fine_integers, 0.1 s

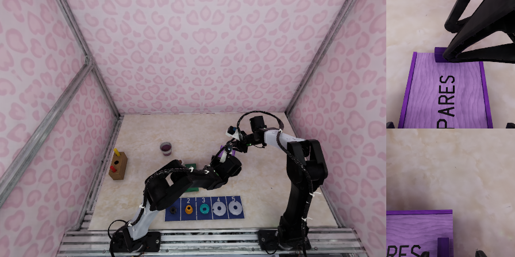R 437 -142 78, 24 67 -70, 94 -33 1, 37. L 353 -108 63, 79 -28 -55, -32 -95 2, 91. Camera -115 61 884, 64 0 -77, -1 -100 -1
43666,-14249,7781,-20754,-14838,-8843,3666,35306,-10786,6327,25871,-4089,13900,9119

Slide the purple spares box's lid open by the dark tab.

43278,-13632,6391,-20775,-14866,-8667,3608,34752,-10396,3672,26183,-4420,13646,9200
